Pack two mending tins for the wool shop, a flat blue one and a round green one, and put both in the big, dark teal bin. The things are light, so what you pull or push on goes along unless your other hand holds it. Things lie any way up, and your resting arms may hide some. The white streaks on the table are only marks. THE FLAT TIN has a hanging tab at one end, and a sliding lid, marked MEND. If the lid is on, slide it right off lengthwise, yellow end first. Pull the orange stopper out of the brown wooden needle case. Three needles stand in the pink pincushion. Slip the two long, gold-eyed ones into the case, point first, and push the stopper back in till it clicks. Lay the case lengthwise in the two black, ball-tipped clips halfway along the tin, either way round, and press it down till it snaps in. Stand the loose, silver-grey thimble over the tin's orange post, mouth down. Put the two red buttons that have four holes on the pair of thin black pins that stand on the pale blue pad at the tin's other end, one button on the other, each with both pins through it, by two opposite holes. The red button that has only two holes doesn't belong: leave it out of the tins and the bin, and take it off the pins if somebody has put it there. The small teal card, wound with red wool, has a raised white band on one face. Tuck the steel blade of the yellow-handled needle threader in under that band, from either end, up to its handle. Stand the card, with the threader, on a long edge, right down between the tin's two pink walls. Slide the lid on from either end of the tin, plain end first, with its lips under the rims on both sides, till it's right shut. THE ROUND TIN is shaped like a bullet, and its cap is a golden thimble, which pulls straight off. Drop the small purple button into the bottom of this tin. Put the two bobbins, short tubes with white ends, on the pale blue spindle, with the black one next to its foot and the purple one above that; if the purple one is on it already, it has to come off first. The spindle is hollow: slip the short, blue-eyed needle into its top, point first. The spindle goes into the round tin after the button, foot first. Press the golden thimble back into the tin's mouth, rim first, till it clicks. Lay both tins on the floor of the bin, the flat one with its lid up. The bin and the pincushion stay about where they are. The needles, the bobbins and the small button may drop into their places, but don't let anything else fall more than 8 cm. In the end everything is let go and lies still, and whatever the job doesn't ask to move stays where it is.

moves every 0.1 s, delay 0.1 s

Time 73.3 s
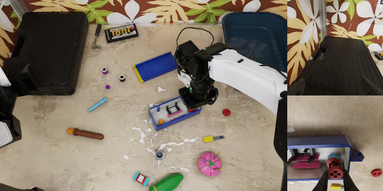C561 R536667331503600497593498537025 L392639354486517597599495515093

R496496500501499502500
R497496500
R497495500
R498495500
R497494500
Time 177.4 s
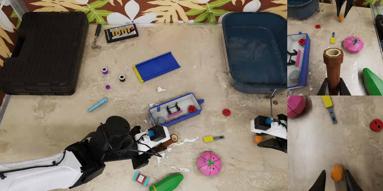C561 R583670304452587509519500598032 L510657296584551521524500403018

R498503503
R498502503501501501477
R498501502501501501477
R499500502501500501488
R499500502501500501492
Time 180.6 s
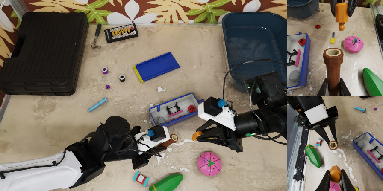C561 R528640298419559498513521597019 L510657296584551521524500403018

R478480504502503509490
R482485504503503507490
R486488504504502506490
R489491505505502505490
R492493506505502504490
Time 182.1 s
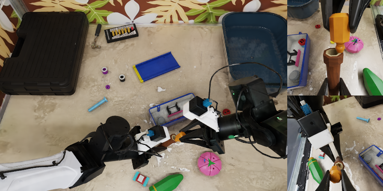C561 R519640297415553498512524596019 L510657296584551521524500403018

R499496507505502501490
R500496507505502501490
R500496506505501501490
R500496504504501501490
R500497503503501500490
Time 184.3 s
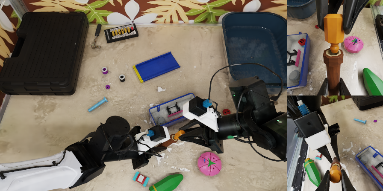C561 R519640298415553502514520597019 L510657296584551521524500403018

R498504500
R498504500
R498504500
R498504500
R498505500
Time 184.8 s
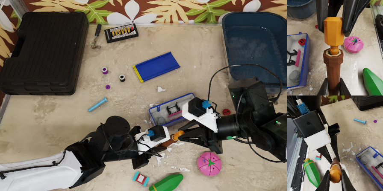C561 R518641298415552502514519597019 L510657296584551521524500403018

R497505500
R496507500499499498490
R494509500498499497490
R495511499497499497490 L501498501
R496511498496499497490 L502496502501500499490
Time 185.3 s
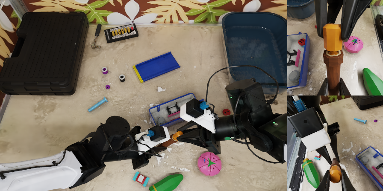C561 R517642298416554502514519597019 L509658295583552520524500403018

R497511498496500497490 L504492503502500497490
R497512498496500497490 L505488505503500496490
R498510498497500497490 L505488505504500495490
R499509498497499498490 L505488505504500496490
R500507498497499499490 L505489504503500496490
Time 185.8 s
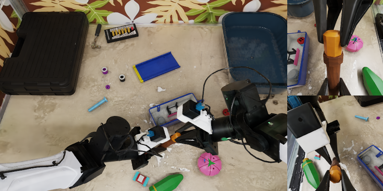C561 R517644298416555501515520597019 L509658295583552520524500403018

R499507498497499498490 L505489504503500496490
R500505499498500499490 L504492504502500497490
R501502501 L503494503
R501499502499500500490 L502496502501500499490
R502498502 L501498502
R501498502 L501498502
R501498501 L501498502
R501498501 L501498502
R501498501 L501498502
R501498501 L501498502
L501498501
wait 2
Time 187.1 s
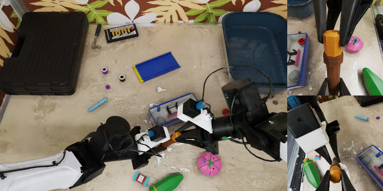C561 R517643298416555501514521597019 L510657296584551521524500403018

hold
hold
hold
R500500500501500500519
R500500500501500500519
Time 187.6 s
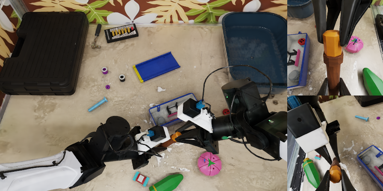C561 R517643298416555500514521597022 L510657296584550521524500403018

R500500500501500500514
L498504499
L498505498
L498505498
L498505498
L498505498
R504492502 L498504498
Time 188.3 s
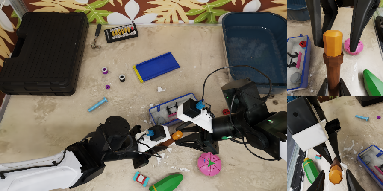C561 R517643298417555500514521597036 L510656296584549521524501403018

R508484503 L499504498
R513475504 L499503499
R515466503
R526471499
R536481494498498501500
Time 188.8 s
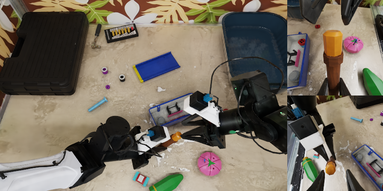C561 R522636302417556504517518597036 L510657296584551521524500403018

R536490490496497501500
R536494486496495501500
R537493484497494502500
R536494485498495502500
R534496485497495502500
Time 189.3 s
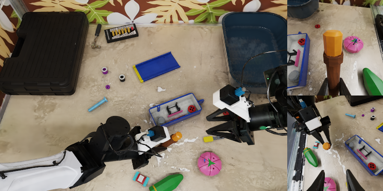C561 R540634303418557507520517596036 L510657296584551520524500403018

R530496483497494503500
R518494485497494504500 L500490506498499504490
R506493486497495504500 L501481511497498508490
R497492487497495504500 L504475520496497514490
R496492490497497504500 L505474527496496519490
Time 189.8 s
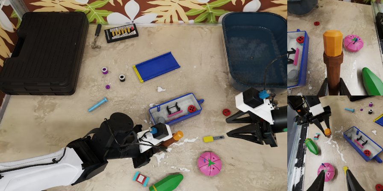C561 R549635301419558504517517597036 L512654298581556518524498403018

R496492493496498504500 L501487530494495525490
R496492494496499504500 L496504529491495530490
R496494495496500504500 L491517528489495533490
R497496496497500503500 L488518526489495533490
R498498498 L488514526490495533490
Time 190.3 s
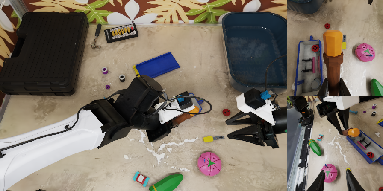C561 R548633299417555501515520597036 L518648312562577517529498404018

L489510526490496532490
L489510527490496532490
L487511525490496532490
L484513523490496533490
L482514520489496534490
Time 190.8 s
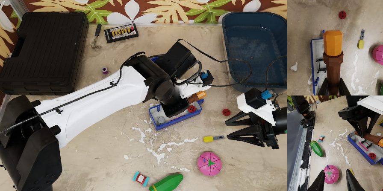C561 R548633299416555501515521597036 L524649326534593512534499406018

L481521513489497533490
L478526503489497532490
L474523493490498527490
L474520488492498521490
L477514487494499515490
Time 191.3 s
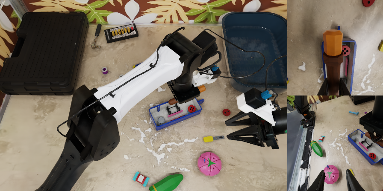C561 R547633299416555501514521597036 L524658334508600504537501407018

L483512489496499511490
L488511492497499509490
L490513493498499508490
L490516493498500508490
L491516493498500507490
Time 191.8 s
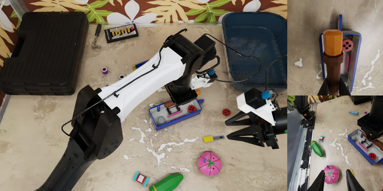C561 R547633299416555501514521597036 L521661332503600501538500407018

L493515495499500506490
L494513496500500505490
L495510497500500504490
L495506496500500504490
L495501497500500504490
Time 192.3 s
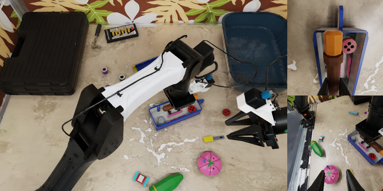C561 R547633299416555501514521597036 L521664332502600501538500407018

L495501496500500504490
L494501496500500504490
L494501496500500504490
L494501496500500504490
L495500497499500503490
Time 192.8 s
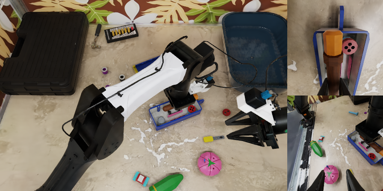C561 R547633299416555501514521597036 L520665332500600501538501407018

L496499497
L497499498
hold
hold
hold
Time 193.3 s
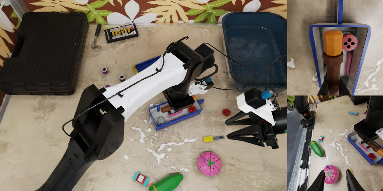C561 R547633299416555501514521597036 L519665331498600500538501407018

L502499502
L502499502
hold
L500502500
L500503500
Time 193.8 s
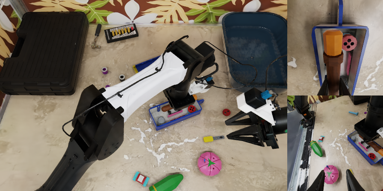C561 R547633299416555501514521597036 L520664331498600501538501407018

L500503500
L500503500
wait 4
L497504502
L494509504
L495513503
L496513502
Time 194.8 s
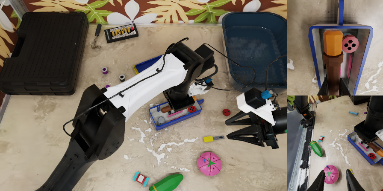C561 R547633299416555501514521597036 L519667331497600500538501407018

L498511503
L499511501
L500505502
L500505502
L499507501
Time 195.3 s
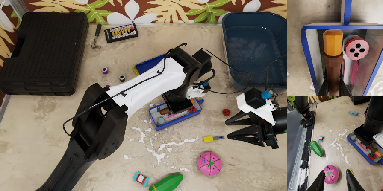C561 R547633299416555501514521597036 L518671331497600500538501407018

L499510501
L499510501
L499509501
L499506501
L499502501
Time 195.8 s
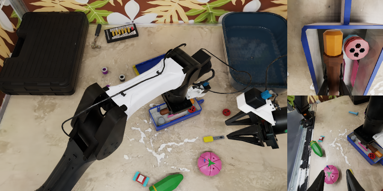C561 R548633299416555501514521597036 L518671331497600501538501407018

L499503501
L499503501
L499503501
L499503502
L499503502
L499503501
L499503501
L499503501
L499502501
L499503501
L499503501
L499502501
L499503501
R490504496500500497500 L499502501500500500514
R479509492499500495500 L499503501500500500506
R470514489499502489505 L499502501
R468518489498505483505
R468520494497509479505 L499488500
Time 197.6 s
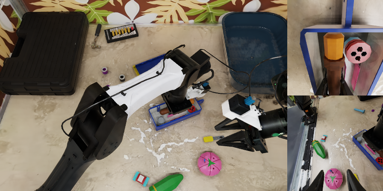C561 R538636294422562496510520597041 L519672332498600501538502407024

R470522498497512476500 L499478499
R472524500497514475500 L499467499
R473523502498515474500 L499461498
R473520505499515475500 L484465496
R473516508501514477500 L468473494498500502500
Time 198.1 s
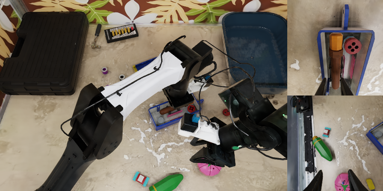C561 R522645287448585492521522595043 L518663333499600502538502407024

R481511510502513483500 L464480492497500503500
R484510508502512485500 L463472497
R484510505502510485500 L467465501504501496500
R481510501501508484500 L464467499504502496500
R481511498500507483500 L463469501505502496500
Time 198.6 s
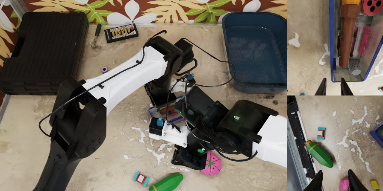C561 R513649286467594494531517593043 L500661331495600497539499408024

R483512498500508483500 L463473503505502496500
R484511497500507483500 L464476502505502496500
R484512497500507483500 L463476502505502496500
R485512496500506482500 L463476502505503497500
R486512495499506482500 L463476502505503497500
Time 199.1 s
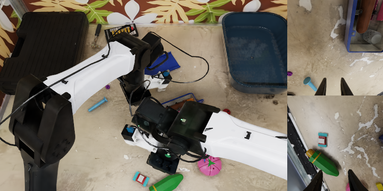C561 R503653284484598493538512592043 L484658332496600497540499408024

R487512494499506481500 L463477502504503497500
R487512494499506481500 L461478501504503497500
R490512493499505481500 L463478500504503498500
R498509495499504485500 L476480499504503498500
R499509494499504484500 L483481499504504498500
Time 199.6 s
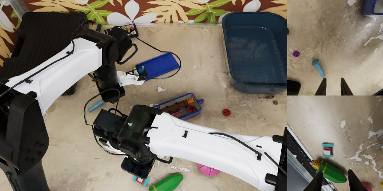C561 R493658281503599490543507590043 L466655333497600498541499409024

R497508495499504484500 L485483499504503498500
R492509494499504484500 L484484498503503498500
R497511493499503484500 L485483499503502498500
R504510494499502486500 L492483499503502498500
R507509496500502489500 L499484498503502498500
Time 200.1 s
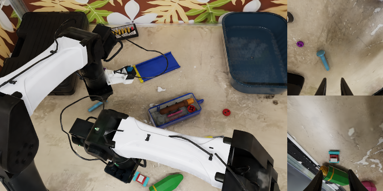C561 R486661279515598488546504589043 L460654334497600498539499408024

R508508497500501491500 L502485496503502498500
R506508498500501493500 L503485496503501498500
R503509499501501494500 L503485497503501498500
R503511499501501494500 L503485498503500498500
R503509499501500495500 L503487497
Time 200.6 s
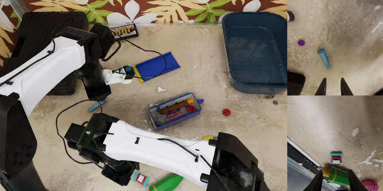C561 R486663278519597487548502588043 L460653334497600500538501407024

R504507499500500495500 L502491497
R505504501500500496500 L502496498
R506503501501500496500
R507504501501500496500
R507504501501500496500
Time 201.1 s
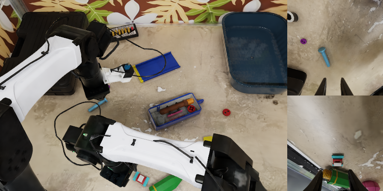C561 R485664278520597487548502588043 L460650333498600500538501408024

R507504501500500496500
R506504501500500497500 L501500502
R504503500
R502502500
R502501500
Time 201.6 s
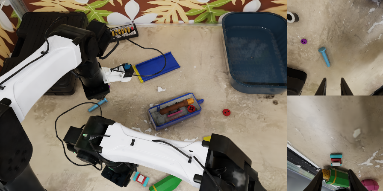C561 R487664278522597488548500588043 L460650333499600501538501408024

R502501500
R502501500
hold
hold
hold
hold
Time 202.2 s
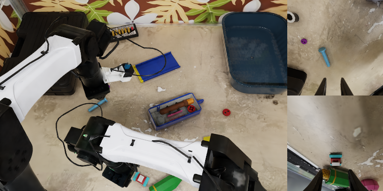C561 R487665278523596487548500588043 L460650333499600501538501408024

R500508500
R501515499500499500500
R500516499
R495515501501498503500
R492513502502498504500
R492512502502499504500
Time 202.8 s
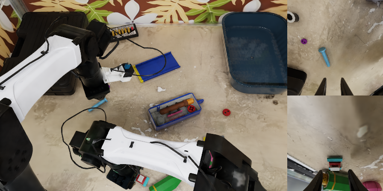C561 R490671277527595487547499588043 L460650333499600501538501408024

R492509502502499504500
R492509501501499504500
R493509501501499503500
R493510501501499503500
R494510501501499503500
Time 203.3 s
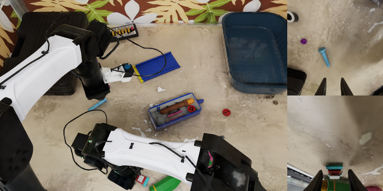C561 R490673277526596487547499588043 L460650333499600500538501408024

R494509501501499503500
R494506501
R493504501501499503500
R493503501
R494503500
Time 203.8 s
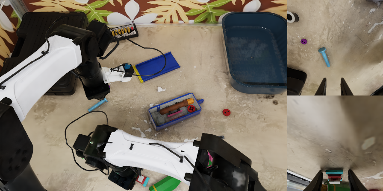C561 R489675277525596488547499588043 L461650333499600501538501408024

R495502500
R496502500500499502477
R497502500500499501477
R498501499500499500488
R498501499500499500494
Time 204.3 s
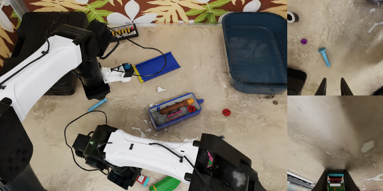C561 R489675278524596488547499588027 L461650333499600501538501408024

R498501499500499500494
R499501500500499500494
R499501500500499500504
hold
hold
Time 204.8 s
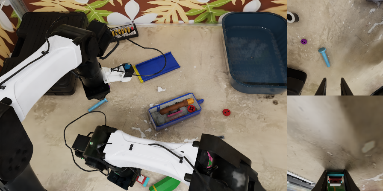C561 R489675277524596489546499589027 L461650333499600501538501408024

hold
R500487500
R501473500
R504459501502503502500
R509448502503505504500
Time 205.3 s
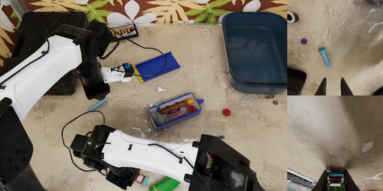C561 R487673278523597489546499589027 L461650333499600501538501408024

R514441502504507505500
R514431503507509508500
R516428504508510509500
R517432504508511509500
R522437504508511508500
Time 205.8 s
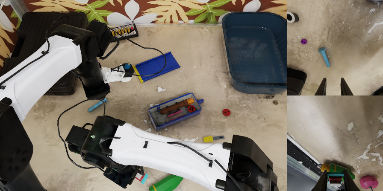C561 R489653278513599495553498585027 L461650333499600501538501408024

R526441504508511508500
R529442505508511508500
R536447507508512509500
R542453509509512509500
R546458510509512509500
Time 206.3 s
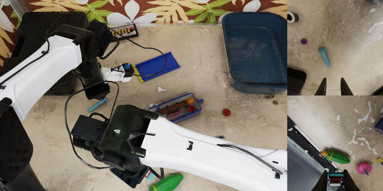C561 R499637278504600502560496580027 L461650333499600501538501408024

R546465513509512511500 L508501497
R545471514510512512500 L516502494501501499500
R546476514510512512500 L523503492501501498500
R544480515511511513500 L529506489501501494507
R543484516511511514500 L533508486501501491507
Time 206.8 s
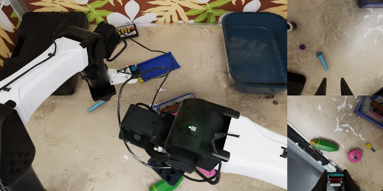C561 R515630280497599510568495573027 L467651332500600502535502407026

R544488516511511514500 L536508483502502488500
R543489515511510514500 L540504484504502486500
R542490515512509514500 L543499486506502484500
R541491515512508513500 L544496488507502482500
R541493515512508513500 L545496489507502482500
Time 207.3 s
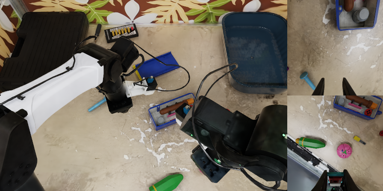C561 R535629284487597520578497563027 L482656324513599502530498405030

R541495514512507512500 L545497489506502482500
R541496513511506512500 L545497490506502482500
R533499510510504510500 L546496489506502481500
R525502508508501509500 L547495489507502481500
R518505506506498507500 L546494490507502481500
